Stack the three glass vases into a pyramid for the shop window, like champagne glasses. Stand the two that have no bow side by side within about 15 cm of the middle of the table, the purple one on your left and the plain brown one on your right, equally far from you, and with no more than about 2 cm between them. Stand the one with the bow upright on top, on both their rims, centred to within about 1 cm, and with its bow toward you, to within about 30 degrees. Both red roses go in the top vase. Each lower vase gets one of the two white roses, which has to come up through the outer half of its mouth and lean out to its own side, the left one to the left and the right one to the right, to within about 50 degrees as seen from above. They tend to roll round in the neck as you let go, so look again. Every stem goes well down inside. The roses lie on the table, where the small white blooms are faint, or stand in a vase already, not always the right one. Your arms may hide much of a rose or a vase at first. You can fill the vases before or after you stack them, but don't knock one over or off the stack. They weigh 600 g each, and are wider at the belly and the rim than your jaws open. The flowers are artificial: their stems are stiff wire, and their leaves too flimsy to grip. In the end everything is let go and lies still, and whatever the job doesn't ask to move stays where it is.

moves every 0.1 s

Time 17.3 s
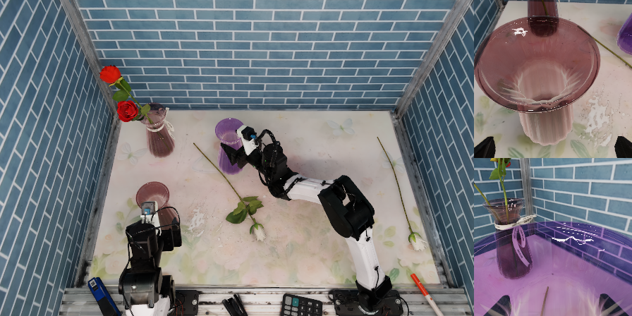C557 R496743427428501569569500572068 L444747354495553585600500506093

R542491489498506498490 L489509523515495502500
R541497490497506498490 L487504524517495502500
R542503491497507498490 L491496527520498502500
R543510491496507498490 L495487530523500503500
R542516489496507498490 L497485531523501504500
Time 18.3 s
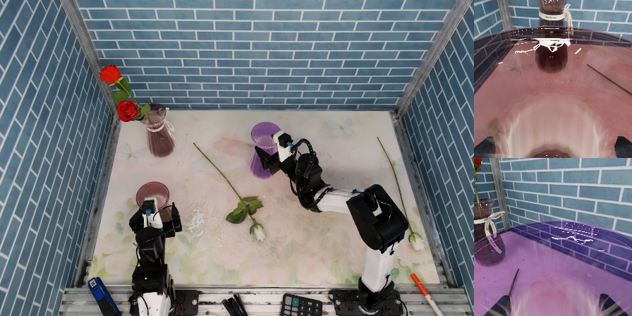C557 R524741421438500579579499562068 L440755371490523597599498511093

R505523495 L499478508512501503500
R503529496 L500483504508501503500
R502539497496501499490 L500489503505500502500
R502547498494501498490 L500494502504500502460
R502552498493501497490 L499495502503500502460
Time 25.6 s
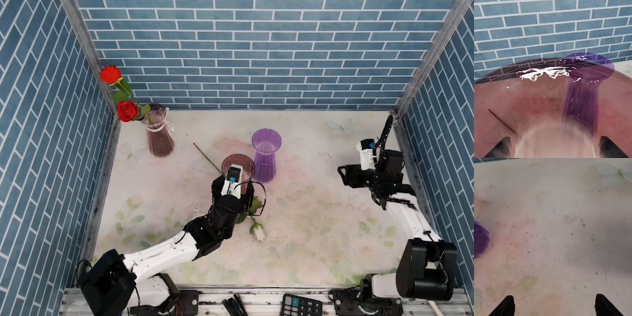C557 R594755403469565569595524519060 L504731384522519596597503477068

R528513490479502496500 L535484512503494497490
R529512489479502496493 L536486512503493497490
R531511489480503495492 L536487512502493498490
R532512488479503494495 L535489512502493498490
R532512487479503494492 L535490512501493499490
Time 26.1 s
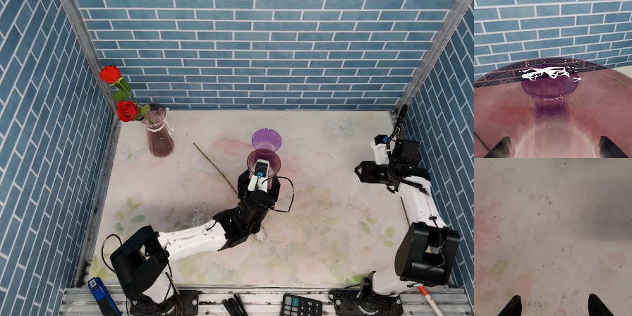C557 R608756403477580556597523508049 L522730388522517596597502477068

R533512487479502494493 L534492513501493499490
R533512485479502494500 L534493513501493500490
R533512485478502494500 L534495515501493500490
R533512484477501494500 L533496517501493501490
R533512484477501494500 L532497519500492501490
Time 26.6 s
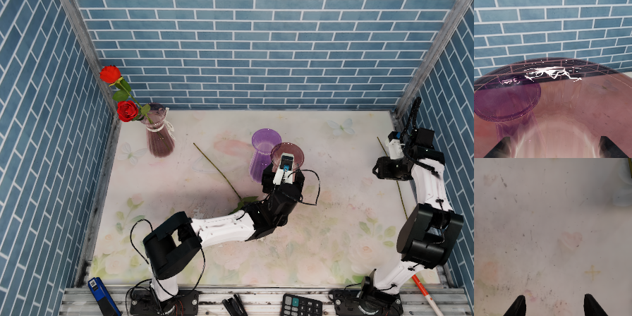C557 R623758402486591540599516498045 L540730394520515597598500480068

R533513482477501494500 L529498523500492501490
R533514480477501494500 L527500525500492502490
R532514480477500494500 L524504526499492504490
R532516480477500494500 L519509531498491505490
R531518480477499494500 L515512535497491506490
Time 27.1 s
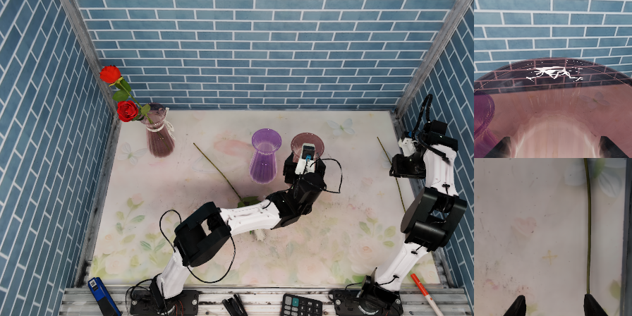C557 R638761401496598521600506492045 L555731404517513598598497483068

R529519480478499495500 L509513538497490506490
R518515481482499497500 L500510527497491507490
R510514482485498499500 L494511523497492506490
R503513484488498500500 L493511519497493505490
R502513488490498500500 L495510520498493504490
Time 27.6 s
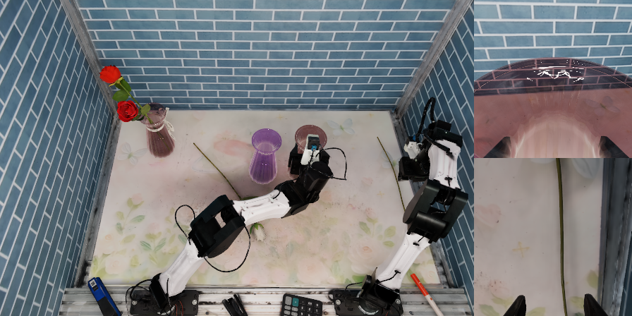C557 R645766398500600508600500492045 L559736415512513598599498488068

R503513489491499500500 L494510520498493503490
R503512489491499500500 L493509517498494503490
R502510490492499501500 L493505512498495503490
R500508491493499501500 L493502507499495503490
R499507492494499502500 L493501504499496502490
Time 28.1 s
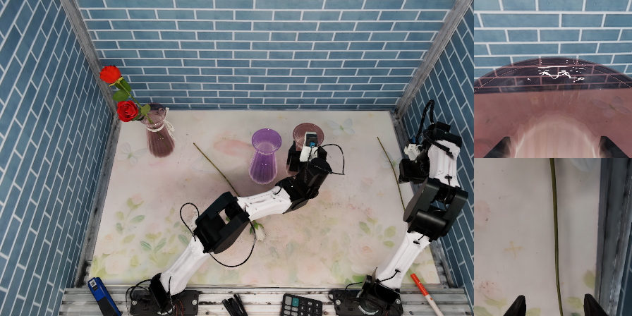C557 R646768397502600505600499492045 L558741420509514599600499491068

R498505492494499502500 L492501503500496501490
R498505492494499502500 L491503504500496501490
R497505492494499502500 L489507504499496501490
R497505492494499501500 L489511503498496503490
R497503493496499501500 L490513502497496504490
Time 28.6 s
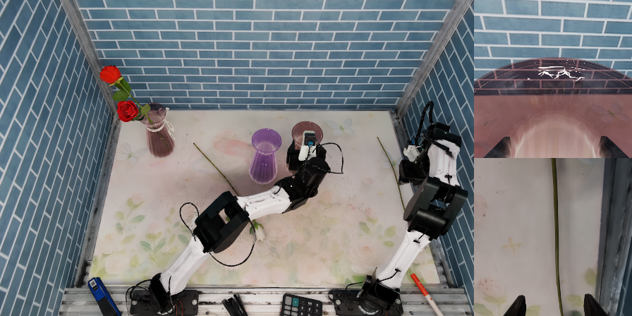C557 R646769396501600501600500492045 L557740421508512599600496492068

R498501496 L491512501497497505490
L492510500497497504490
L493510500497497504490
L493509500497497504490
L493509500497497504490
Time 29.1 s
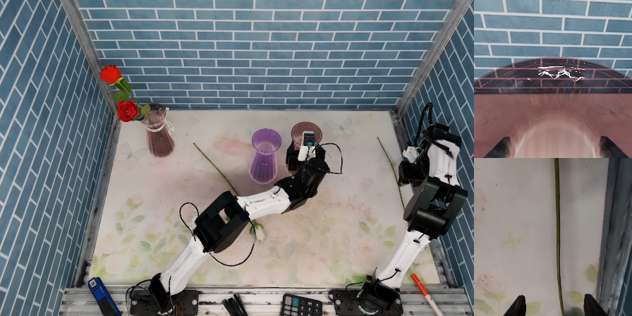C557 R646769395500600500600500493045 L557741421508513599600495492068

L493508500498497504490
L494507500498497504490
L496505500499498503490
L498502500
hold
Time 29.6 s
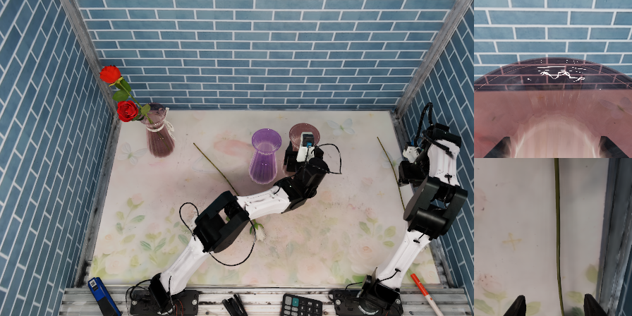C557 R646769395500600500600500493045 L555742421505515599600499495068

hold
hold
R501507501 L498505500
R502514501 L496509500
R503528501500499500492 L494513499
R503539499499498500492 L495511500
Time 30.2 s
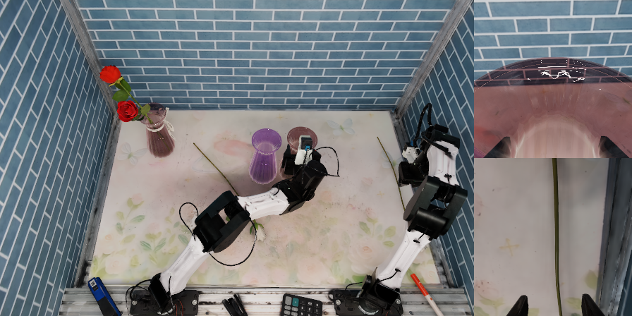C557 R646772396501600501600499493039 L553748421504517599600502496068

R502534499499498501495 L498502501
R503532500 L501498501503501497490
R503528501 L501500501502501497490
R502527499 L501502501502501498490
R501526498 L502504501
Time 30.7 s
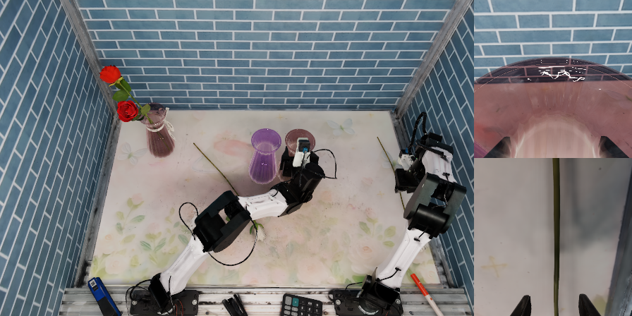C557 R647782396500600500600500495037 L552749421504516599600501496068

R501524499 L502504501
R500521498 L502504501
R500519498 L502504501
R499515496 L502503501
R499515496 L502503501
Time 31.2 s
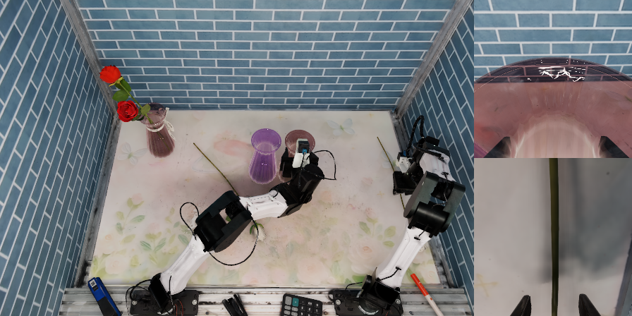C557 R647787397501600501600499495037 L553750421504515599600499496068

R499516495 L502503501
R499517495 L502502501
R499517495 L501503501
R499514495 L501503500500501501522
R498511494 L501502500500501501522
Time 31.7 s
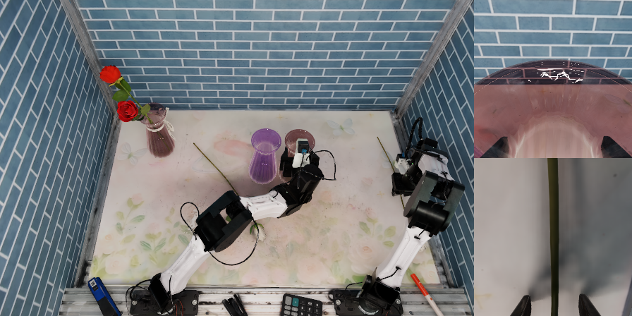C557 R648789397501600502600499495037 L553749421505512599600496496080

R498509494 L501504500499501501517
R498509494 L500512499496501505500
R498508494 L500515499495501507500
R498508494 L500515498495501507500
R498507494498501501464 L500514498495501506500
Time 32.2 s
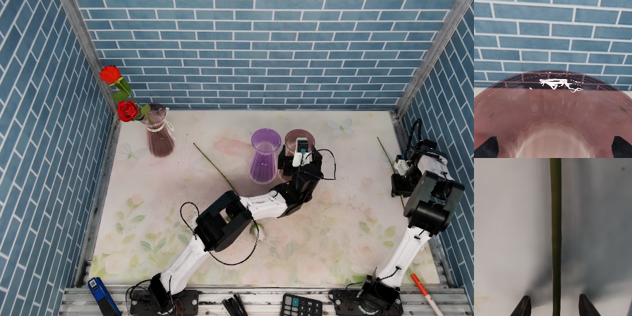C557 R647791396501600501600499495026 L553748421505511599600495496089

R499504497499501500464 L500512499496501505500
R500504497499501500486 L501509499497501504500
R499501497 L501506499
R499501496 L501503500
R499501496
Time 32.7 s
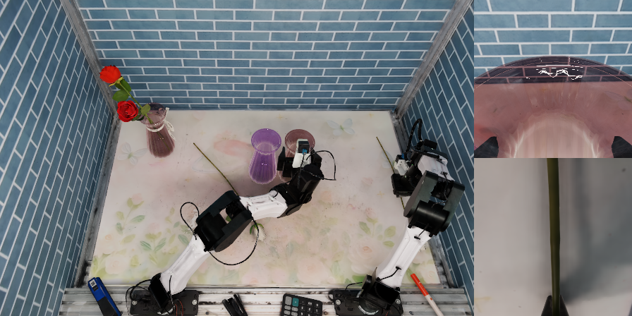C557 R647791396500600502600500495000 L553751421505515599600500495089

R499501496
R499501496
R499501496
R499501497
R499501496
R499501496
R499501497
R499501497
R499501497
R499501497
R499501497
R499501497
R500501497
R500501498
R500501498
R500501498
R500501498
R500501498
R500501498
R500501498
R500501498
R500501498 L500502491
R500501498 L499501481
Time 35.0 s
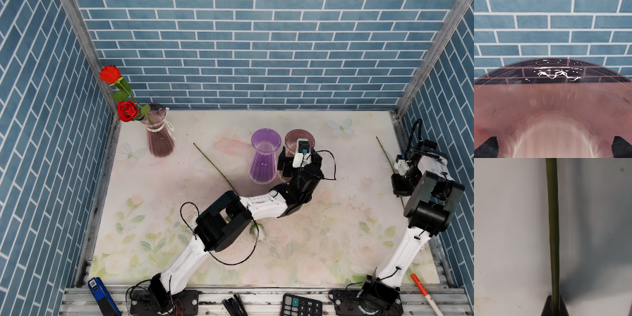C557 R647791396501600502600499495000 L553750421505514599600499495089

R500501498 L498502467
R500501498 L496501455
R500501498 L496490454
R500501498 L493476455503499496500
L488472456503499496500
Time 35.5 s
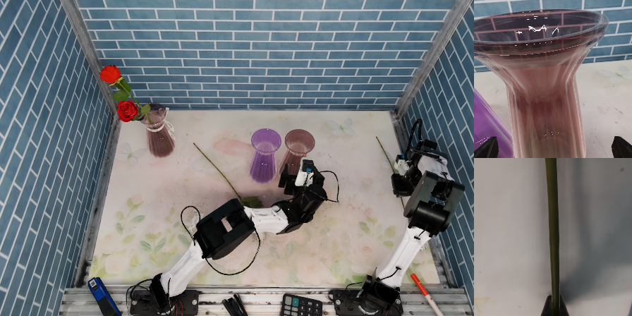C557 R647791396501600502600499495000 L554756406507517598600505492089

R500501498 L486476458502499497500
R500491498 L482483468500502504500
R500482498 L479488475498506510500
R493469498499504500500 L475492484497510516500
R486457499499508500500 L476493489496513520500
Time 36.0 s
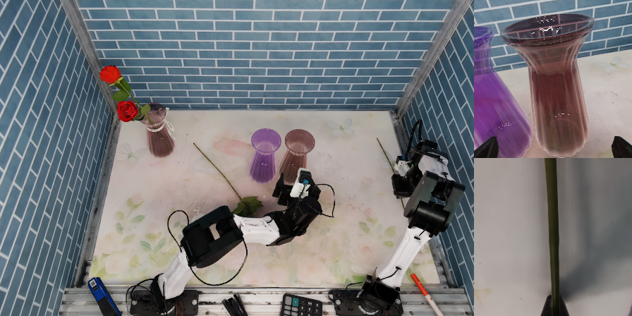C557 R646789394499600498600501492001 L549753395513519597598514485089

R474455501501515500500 L478494493495515521494
R464455503503521498500 L479498494494516523494
R469462509506517498500 L485500493495513518500
R466469511508519498500 L485503492495514518495
R464474511509523498500 L483505492495516519495
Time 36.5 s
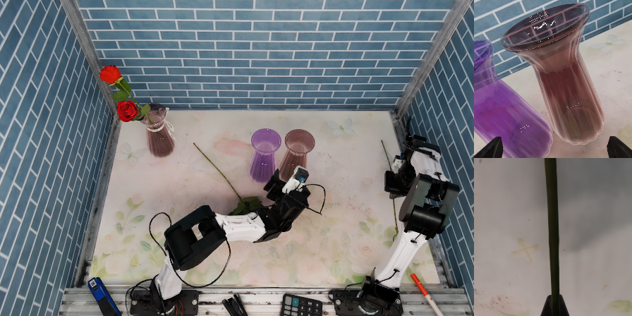C557 R635782390499600491596498472001 L543752395523527593589533469080

R472478512509519499500 L484504492495513516500
R467476515510520498500 L483501494496513516495
R464476516511523498500 L483501493495515517495
R470478515511519499500 L484503492496513514500
R466479516512520499500 L481504492495514516495
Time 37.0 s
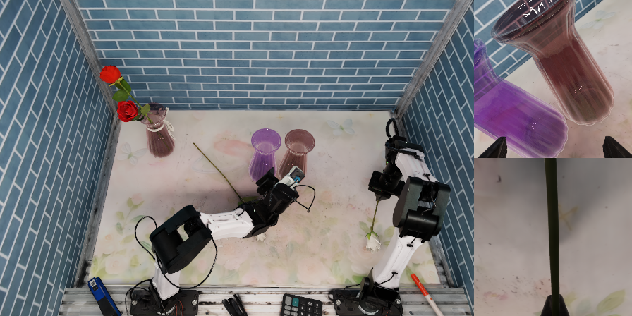C557 R623781387500599488587494451001 L537753396530536588576546455074

R463480516512524499500 L482505491495516517495
R470481516512519499500 L485504491496513514500
R464481518513521500500 L482504492496514515495
R461482517513524500500 L481505491495517517495
R468483517513520500500 L483506490495514514500
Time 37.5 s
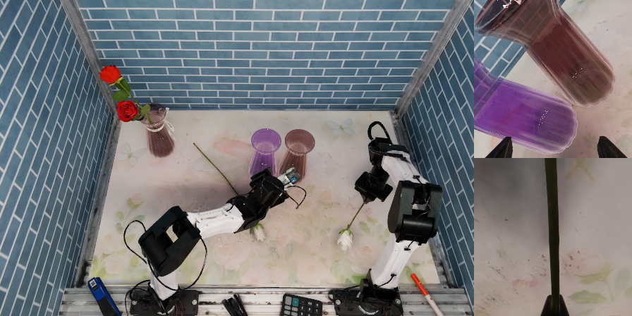C557 R611781385502599487572490431001 L532754396536546581559556442066

R463485518514521501500 L481505491495515514500
R460487518514524501500 L481507489495517516500
R467486519514519502500 L484506488495514513500
R463491519514520502500 L481505490495515514491
R461497519514523503500 L481505489495517515491
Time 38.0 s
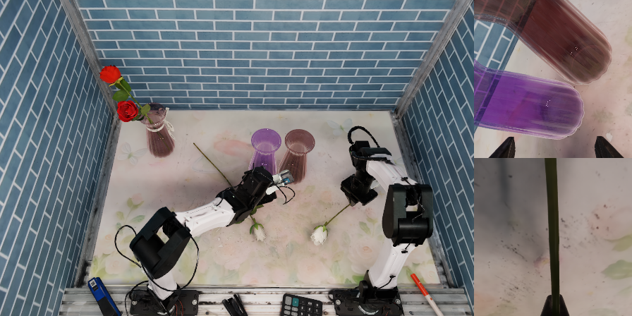C557 R601783383503599488554488416001 L526757397540556572539561431060

R467495519514518503500 L485502490496514512500
R473501521513512504500 L483499492496516512500
R482508524514509504500 L485496492496518513500
R486511524513506504500 L482494494495521515491
R486511524512503504500 L479493494496522516491
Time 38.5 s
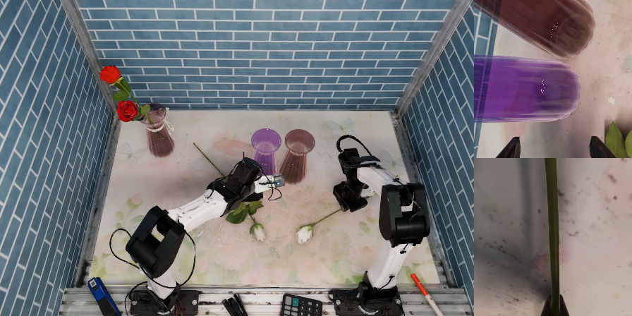C557 R596790381504599490541490409001 L518759398540568562514562423052

R486504526512501504500 L479496492495524516491
R486499526511500505500 L479500489494524517495
R487497523509499505539 L479503488493525517494
R486497523509499505539 L479506488492525518500
R485498526511499505525 L478512487490525518500
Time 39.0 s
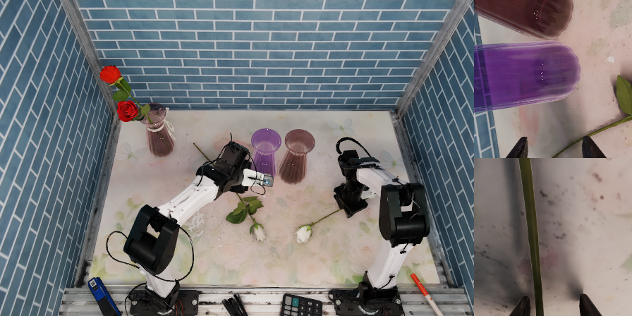C557 R597790380506599488540487409038 L510757401539578550482559421042

R484499532513499506500 L477517486489525519500
R483491532513499507500 L477519485489525519500
R483482532513499507500 L477517485489525519500
R483470532513499507500 L479516485489524517500
R484460531513499506500 L481515484489521514500
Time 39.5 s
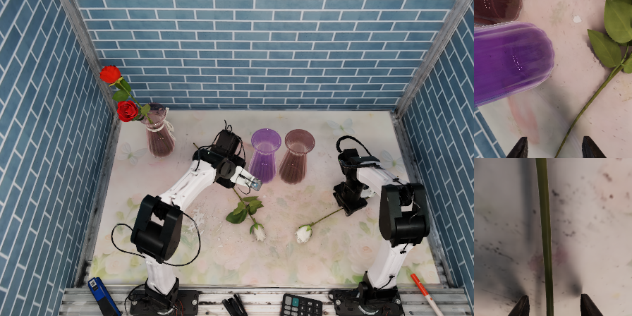C557 R596788382504599490540489409039 L502761403531588535450547427042

R486455527512498505500 L484514483490518512500
R487458521510498505500 L488512482491514509500
R487459517510498505500 L489512484491513508500
R487462516510498505500 L489512486491512508500
R487464517510498505500 L489513488491511508500
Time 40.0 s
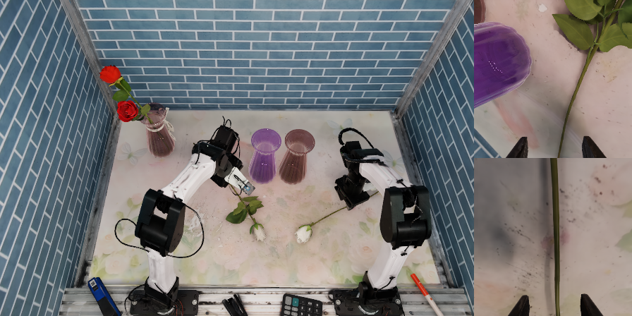C557 R596781383504600491539490409039 L498764403526593527434537434042

R487466518510498505500 L489512487491510507500
R487470519511498505500 L491510485492507505500
R487473518511493505500 L492510486493506505500
R487476518511488505500 L493510487493505505500
R487477520511483505500 L493513488493505505500
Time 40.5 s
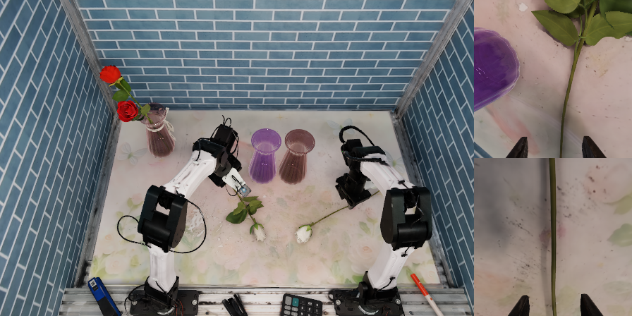C557 R596778383504599490543489410039 L496766403523595522427532440042

R487477520511481505500 L492513489493504505500
R487477521511465506500 L493510488494503504500
R487477521511450506500 L493506488494501503500
R487477522511437507500 L494504488495500502500
R487477522510430507500 L495504488495500502500
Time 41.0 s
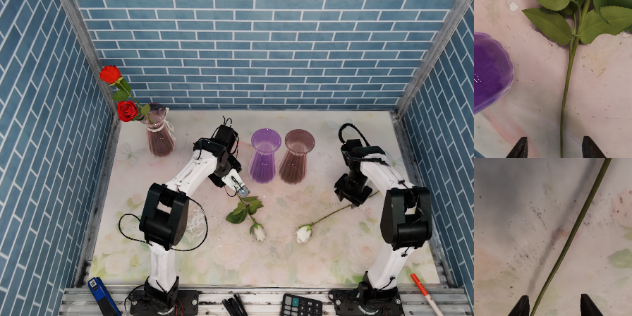C557 R596778383504599490579490439039 L496768403522595521425530442042

R487477522510427507500 L495504488495500502500
R487477522510425507500 L494504488494500502500
R487478521510425507500 L495504489495500502500
R487479521510424507500 L496503491496500502500
R487479521510424507500 L498502494
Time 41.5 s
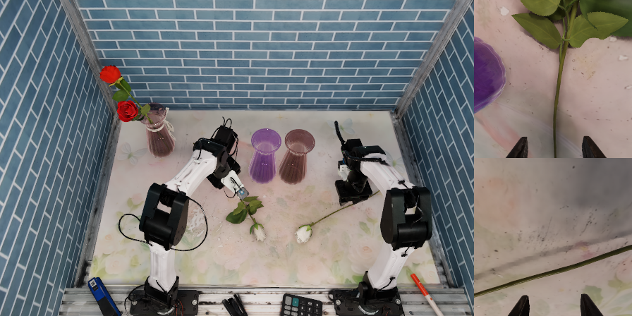C557 R596778383504599490598498519039 L495769401521596518424527441042

R487478521510424507500 L499501496
R487479521510424507500
R487479521510423507500
R487478522510423507500
R487478522510423507500
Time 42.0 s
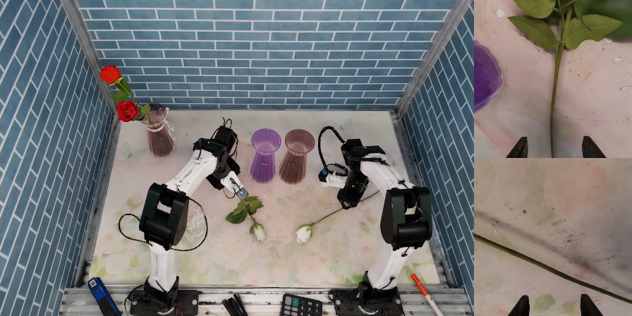C557 R596778383504599490549507587039 L494769400520597517424526440042

R487479521510424507500
R488479521510424507500
R488479521511434506500
R488479521511443506500
R488479521511461505500
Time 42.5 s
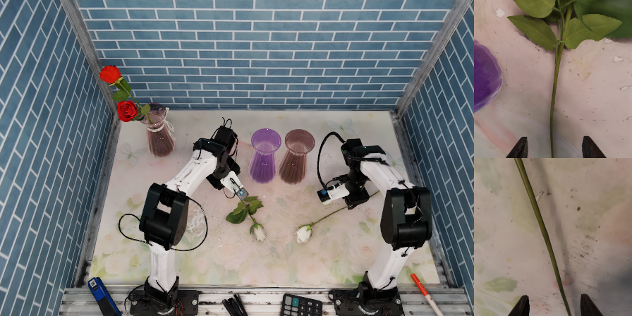C557 R595778383504599490475511596039 L494769400520597517424526440042

R488479521511476505500
R488479521512486505500
R488479521512491504500
R488479521512494504500
R488479521512495504500
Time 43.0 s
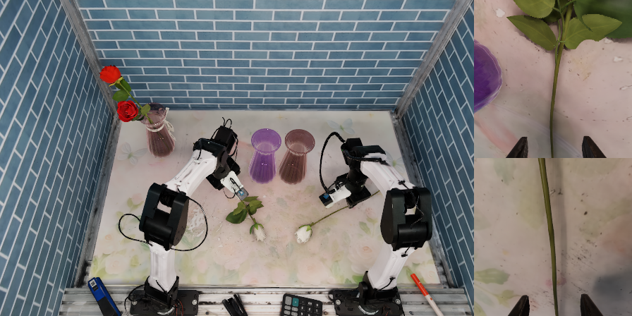C557 R595777384504600492462508592039 L494769400520597517424526440042

R489481518510496504500
R492487512507498504500
R495496505503499503500
R497501501
R499502500
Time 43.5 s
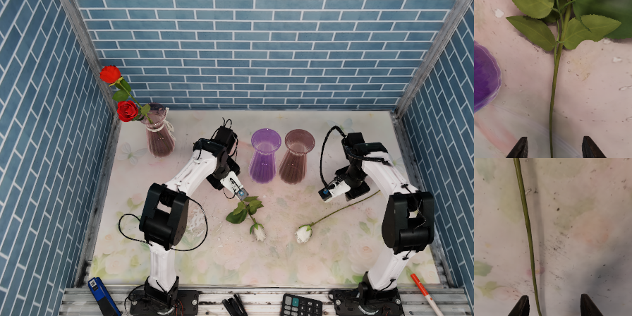C557 R593772388500600500459500591039 L494769400520597516424526440042

hold
R500502499
R500502499
R500502498
R501502499
R500501499
R500501499
R500501499
hold
L502507501
L504514503
L506526505499500500493
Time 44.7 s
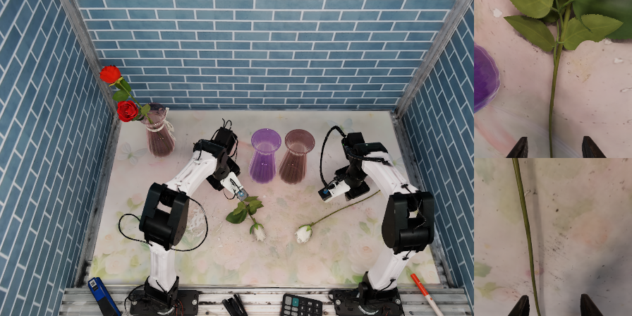C557 R592772388500600501459499591039 L494771400520597517424526440041

L509536507499500500493
L510544508
L511546507
R502508493 L510539508
R502515487 L509533508
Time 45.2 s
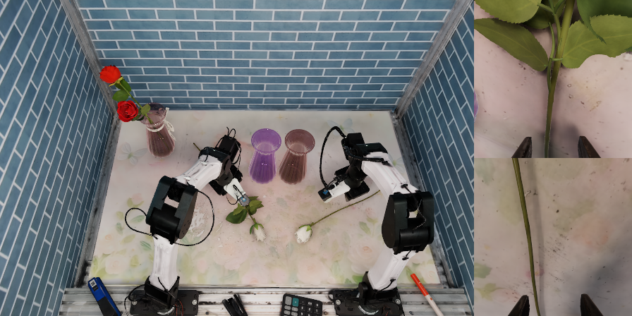C557 R592774387500600500459500591039 L497784402520597515423525441036

R503525482 L508527507
R503524486 L506523505
R502520494504501500500 L505520504
R501517501505501500500 L503516501
R501514505505501500500 L502513500
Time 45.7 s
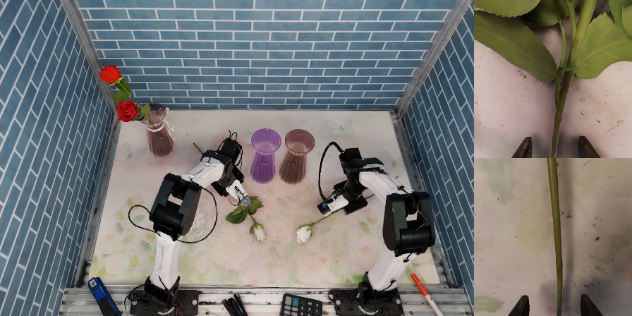C557 R593785381500600497459503591039 L498789404520596517423527441036

R501511506504501500500 L502511499
R501510505503501500500 L502511498
R501509503 L501511498497499501500
R501511500 L501511498497499501500
R501512499 L501510498
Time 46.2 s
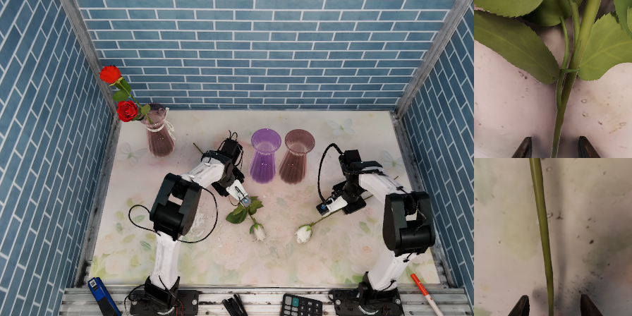C557 R593787382500600501459499591039 L499789404520596517424527441036

R502514498 L501510498
R502515498 L501509498
R502513497 L501509498
R502510498 L501509498499500500464
R502507498 L501509498499500500464
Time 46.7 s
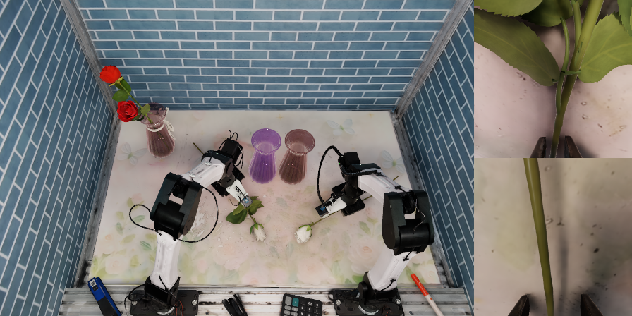C557 R593790382500600501459499591039 L499790404520596517424526440009

R500500500500500500500 L500500500500500500486
R500500500 L500500500
hold
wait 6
R500498501 L499491499499500500532
R500496501 L499482499499500500532
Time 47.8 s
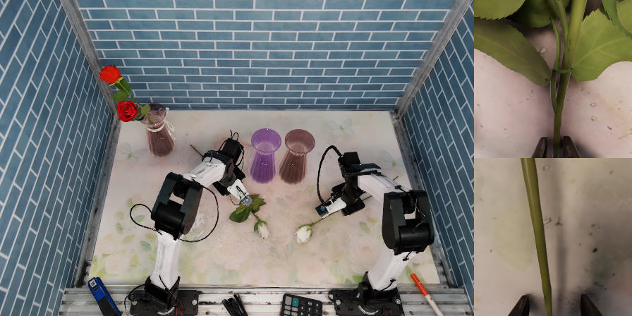C557 R593790382500600502459499591039 L500789405521596518424527441023

R500496501500500500461 L499468499500499499522
R500496501500500500461 L499457498500498497500
R500497500500500500484 L502456503503499496500
R500497500 L505445506505497491500
R500497500 L508436506507495486500
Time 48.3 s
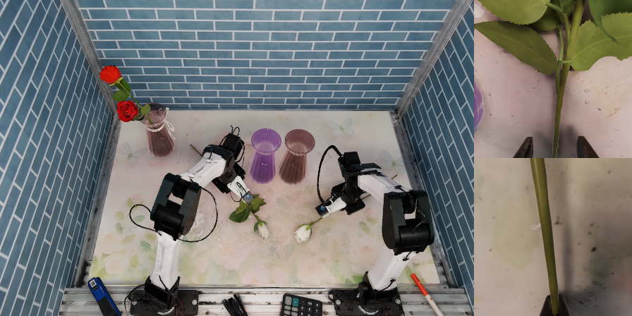C557 R593789383500600502459499591002 L499783404520597514426524437034

R500497500 L509428508508493483500
R500498500 L510423510509491480500
L511423510509490479500
L511432508508491480500
L511433507507491479500
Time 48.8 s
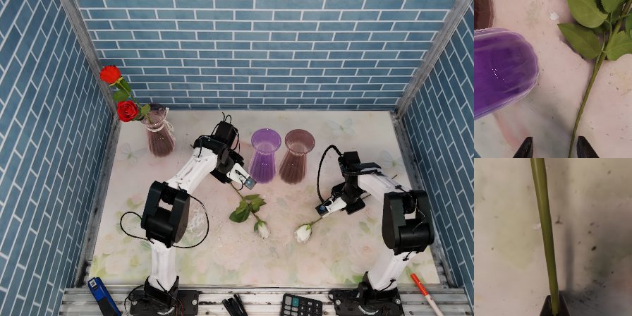C557 R593789382500600501459499591002 L501766406534592521440538430034

L511430507508490478500
L510434507508491480500
R500489501 L511426509509489478500
R500480501 L512420510510488476500
R499464503503502502499 L512414512510486473500
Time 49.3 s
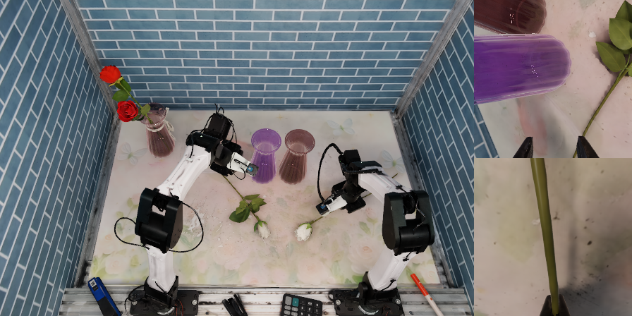C557 R593786383500600501459499591002 L504751407547584527459548422034

R499469501503502502499 L510427510510490478500
R498463500503503503499 L511424510511489478500
R495458501505508507499 L512421510510488477500
R492448505509512512499 L513412511510486474500
R494459504508511510499 L511421509512490478500
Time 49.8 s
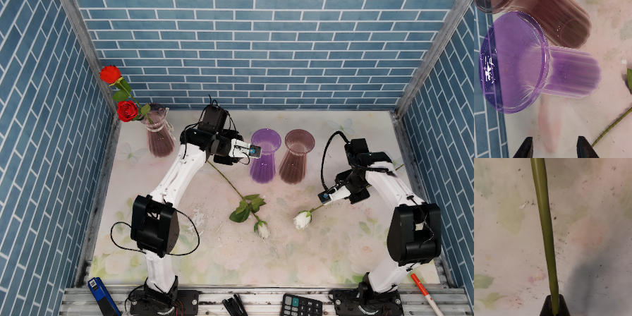C557 R590769386494599511465487593002 L507736411556574537484553417034

R492460506509512512499 L510418508512490477500
R493462508509514514499 L510416507511489476500
R495472507507512512499 L508425507511492480500
R494464510510514513499 L509418507512491478500
R492460512511515515499 L509413505512489476500
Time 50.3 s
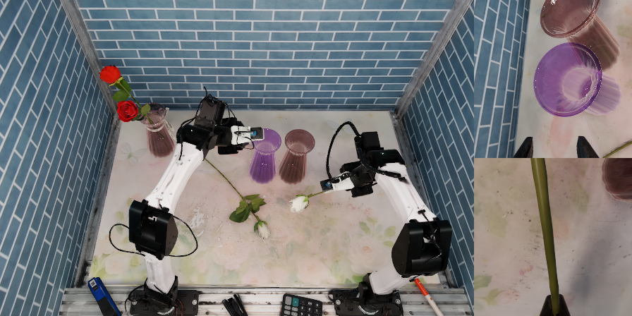C557 R588756388484596523480474595002 L509723414562564545507553416034

R493468512509512512499 L508421503513492479500
R493462514511514514499 L507414503513490478500
R495475511507510510499 L505426500513494483500
R494467513510513513499 L507417501513492480500
R493458517512515515499 L507413502513489477500
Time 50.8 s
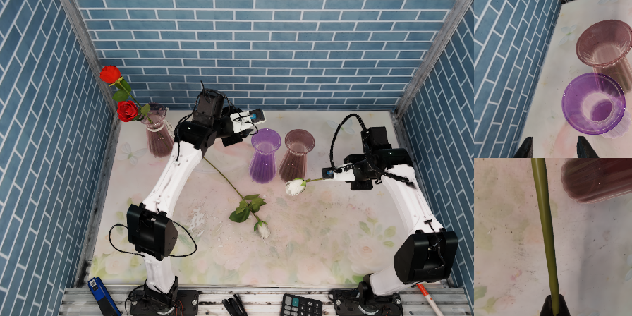C557 R585746390477591533497465594002 L512710417566553553527549417034

R495463515511513513499 L505422501513491481500
R494456519513514515499 L505418502513490479500
R493454520514516517499 L503415502512488477500
R495462519512513514499 L502423501513490480500
R493455521514514515499 L502422502512489479500
